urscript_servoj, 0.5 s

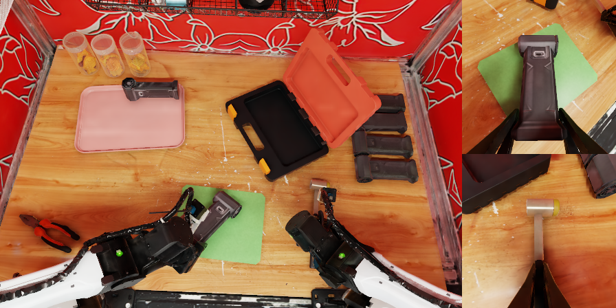R joints 46 59 16 -23 32 47, 195 -230 17, 61 -13 -78, -16 -99 3, 12. L joints -62 64 28 -20 -7 -21, 143 73 53, 36 -43 -83, -65 -75 11, 62. Camera -2 -4 852, 41 -1 -91, 0 -100 2
servoj([0.7994, 1.0313, 0.2735, -0.3932, 0.5662, 0.8189]) # right
rq_move(222) # right
servoj([-1.0799, 1.1202, 0.4819, -0.3502, -0.1211, -0.3617]) # left
rq_move(88) # left

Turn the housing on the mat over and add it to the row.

servoj([0.8077, 0.9729, 0.3332, -0.5012, 0.5677, 0.7842]) # right
rq_move(132) # right
servoj([-0.8579, 1.3593, 0.9632, -0.6512, 0.3898, -0.8183]) # left
rq_move(197) # left
